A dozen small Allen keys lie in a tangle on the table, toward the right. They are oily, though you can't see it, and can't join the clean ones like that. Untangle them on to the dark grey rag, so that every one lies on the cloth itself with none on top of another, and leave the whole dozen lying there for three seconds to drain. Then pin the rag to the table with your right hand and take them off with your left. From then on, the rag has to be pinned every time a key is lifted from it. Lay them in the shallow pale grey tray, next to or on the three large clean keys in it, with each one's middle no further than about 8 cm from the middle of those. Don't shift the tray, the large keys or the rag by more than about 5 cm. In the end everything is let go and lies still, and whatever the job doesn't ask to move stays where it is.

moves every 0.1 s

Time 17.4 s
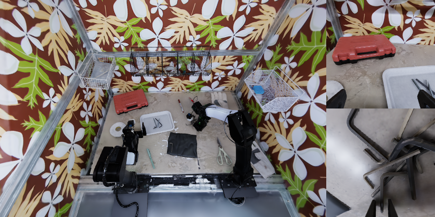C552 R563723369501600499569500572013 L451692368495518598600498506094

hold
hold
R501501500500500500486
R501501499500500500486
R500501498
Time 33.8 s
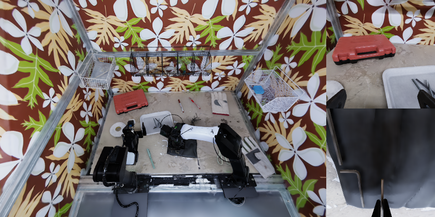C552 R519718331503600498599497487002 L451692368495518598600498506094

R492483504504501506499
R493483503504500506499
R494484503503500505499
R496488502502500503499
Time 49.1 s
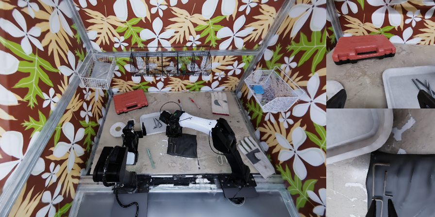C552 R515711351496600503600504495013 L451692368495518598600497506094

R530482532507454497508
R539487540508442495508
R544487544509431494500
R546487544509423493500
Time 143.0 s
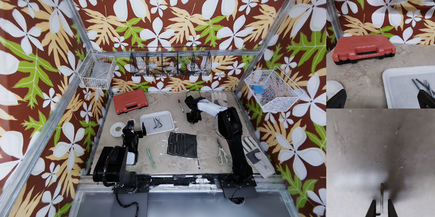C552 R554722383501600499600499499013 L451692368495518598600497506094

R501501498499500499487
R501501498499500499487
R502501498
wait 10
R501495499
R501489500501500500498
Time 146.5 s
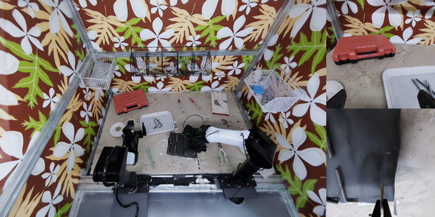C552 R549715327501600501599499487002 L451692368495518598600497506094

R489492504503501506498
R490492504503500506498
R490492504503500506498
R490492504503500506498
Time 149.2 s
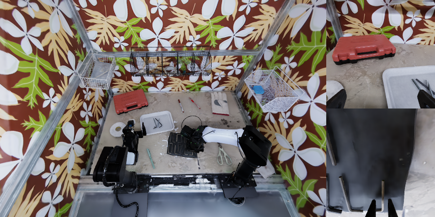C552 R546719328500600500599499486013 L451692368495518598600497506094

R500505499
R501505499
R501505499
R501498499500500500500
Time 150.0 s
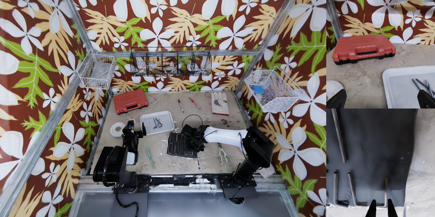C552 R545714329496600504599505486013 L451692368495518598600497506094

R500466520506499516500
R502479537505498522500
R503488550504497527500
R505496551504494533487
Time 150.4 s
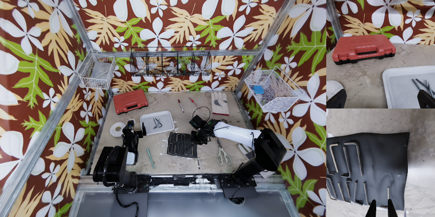C552 R548709339480598508596521482013 L451692368495518598600497506094

R505499547504491538487
R504503533504490537500
R502505523504489535500
R496506510504489526500
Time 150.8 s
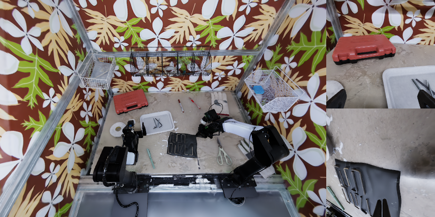C552 R555712352452587510585549480000 L451692368495518598600497506094

R492505503503490518500
R490499500504492512500
R492497500504494508500
R494498499503496506500
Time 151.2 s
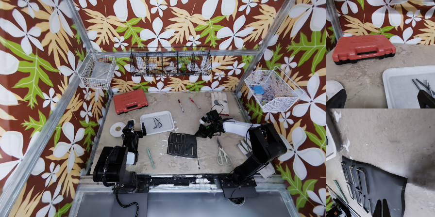C552 R554713353440580508579560485000 L451692368495518598600497506094

R496499498502497504500
R498500497502497504500
R498501496501497503500
R499500497501498503500
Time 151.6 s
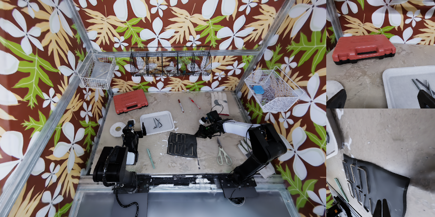C552 R553713353439579508578562487000 L451692368495518598600497506094

hold
hold
hold
hold
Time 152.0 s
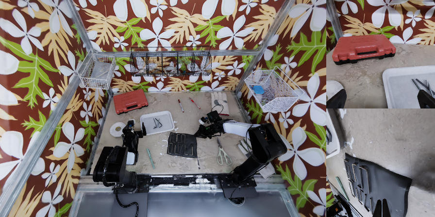C552 R553713353437577508577563489000 L451692368495518598600497506094

hold
hold
L505500502496501500460
L509501504493501500460
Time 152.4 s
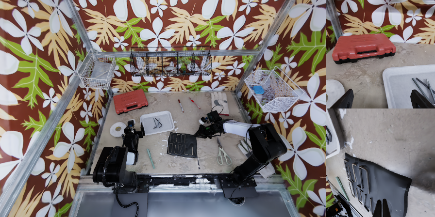C552 R553713353437577508576563489000 L451692368495519598600498506076

L521500506485503500460
L531502508478504499461
L543510499468505499470
L549521489460505500489
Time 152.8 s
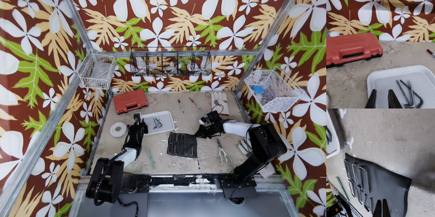C552 R553713353437577508576563489000 L465685372504532595600497497016

L557533468454505500500
L559536452453505500500
L559539433451504501500
L555540423451503502500
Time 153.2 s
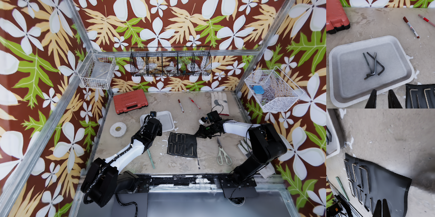C552 R553713353437577508576563489000 L491690361518565574598491484016

L547544419452502504500
L538549418453501507500
L523547430460499508500
L514540444468497509500
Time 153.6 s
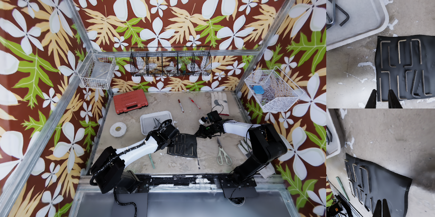C552 R553713353437577508576564489000 L506703340517590541598490481016

L502528465478496507500
L497519481486496506500
L495509490492497504500
L496504494495498503500
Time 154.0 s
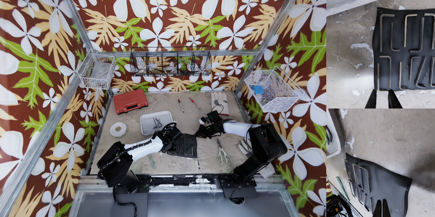C552 R553713353437577508576564489000 L507709334512595529598492485016

L496501495497498503500
L497501496497498503500
L496501496497499503500
L497501497497499503500
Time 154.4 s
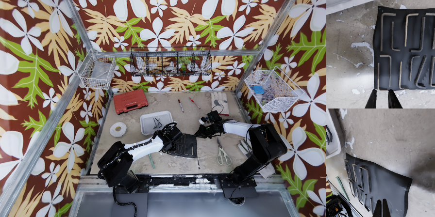C552 R553713353437577508576564489000 L507709334512595528599492486016

L497501496498500502500
L497501497
L498501498
hold
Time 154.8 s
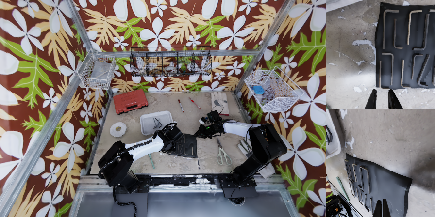C552 R553713353437577508576564489000 L506709333510596527599494486016

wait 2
R500508500
R501517499
R501524499
R501528501
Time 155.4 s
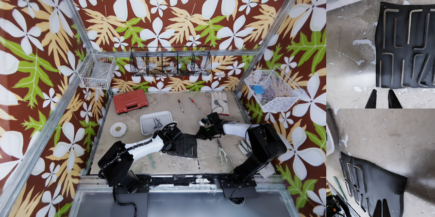C552 R553717351437578507577563488000 L506710333510596526599494486016

R500522504
R501518504
R502515503
R504517501
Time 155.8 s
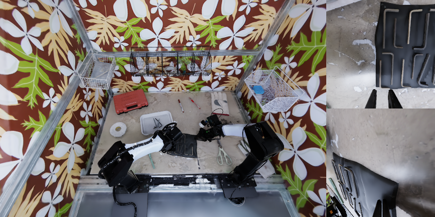C552 R554720350436577508576564488000 L506710333510596526599494486016

R504518500
R506520498
R507521496500499497500
R508523495499499496500
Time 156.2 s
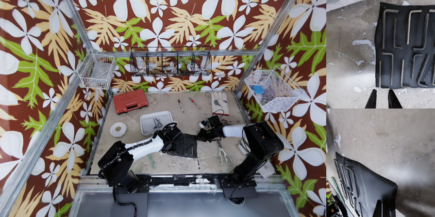C552 R554721350434574509574567489000 L506709333510596527599493486016

R509524494499499495500
R509524494498499494500
R509524494498500494500
R509524494497500493500
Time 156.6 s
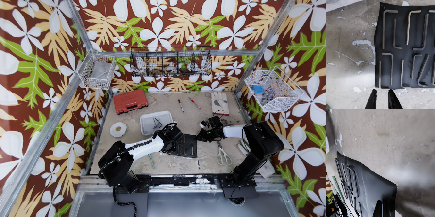C552 R554721350432573510572569491000 L506710333510596527599493486016

R509523494497500493500
R509523494497500493500
R509523494497500493500
R509523494497500492500
R509523494496500492500
R509524494496500492500
R509523494496500492500
R509523494496500492500
R509523494496500492500
R509523494496500492500 L500509498498500502500
R509523494496500492500 L500517498496500504500
R509523494496500492500 L500522497495500505500
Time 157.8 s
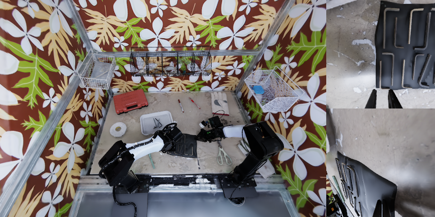C552 R554721350432573510572569491000 L506711333509596525599495486016

R509523494496500492500 L500523497494500505500
R509523494496500492500 L501519497495500504500
R509523494496500492500 L501516498496500503500
R509522494496500492500 L501515499497500503500
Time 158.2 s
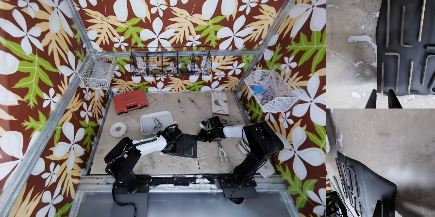C552 R554721350432573510572569491000 L505716332505598522599498486016

R509522494496500492500 L501514499497500503500
R509522494496500492500 L500514499497500503500
R509522495496501492500 L500514498497500503500
R509522495496501492500 L500512499497500503500
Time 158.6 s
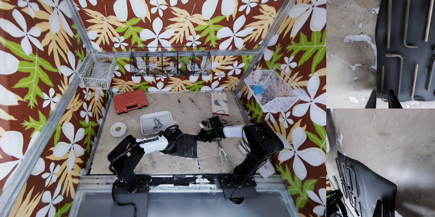C552 R554721350432573510572569491000 L505719332503598520599500486016

R509522495496501492500 L500509499498500502500
R509522495496501492500 L500507498
R508522495496501492500 L500505499
R508522495496501492500 L500505498
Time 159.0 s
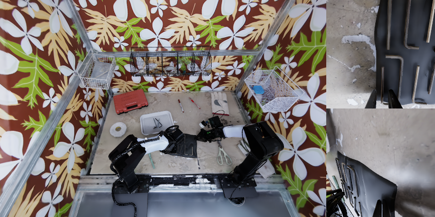C552 R554721350432573510572569491000 L506720332503598520599500486016

R509522495496501492500 L499505498
R509521495496501492500 L499505498
R509522495496501492500 L499503498
R509521495496501492500
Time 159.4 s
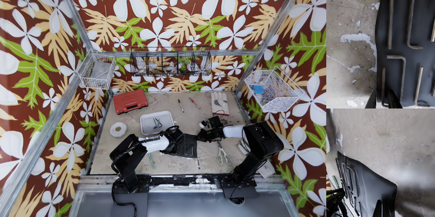C552 R554721350432573510572569491000 L505721332502598519599501486016

R509521495496501492500
R508521495496501492500
R508521495496501492500 L500501499
R509521496496501492500 L500502499
R509521496496501492500
R509521496496501492500
R508521496496501492500
R508520496496501492500
R508520496496501492500
R508520496496501492500
R508520496496501492500
R508520496496501492500
R509520497496501492500 L500501500499500501484
R509520497496501492500 L500501500499500501484
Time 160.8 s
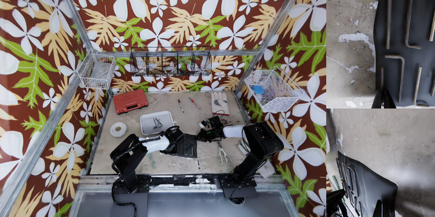C552 R554721351432572510572569492000 L506722332502598518599501486003

R508520497496501492500 L499501500499499501495
R508520496496501492500
R508520497496501492500
R508520497496501492500
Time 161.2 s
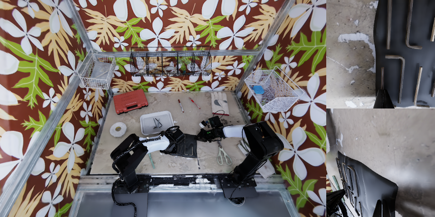C552 R554721351432572510572569491000 L506722332501598518599501486002

R508520497496501492500
R508520497496501492500
R508519497496501492500
R508519497496501492500
R508520497496501492500
R509520497496501492500
R509520497496501492500
R508520497496501492500
R508520497497501492500
R508520497497501492500 L500494501502500499499
R508520497496501492500 L500488501503500497499
R508520497496501492500 L501476503505500495499
R508519497497501492500 L502464505508500493499
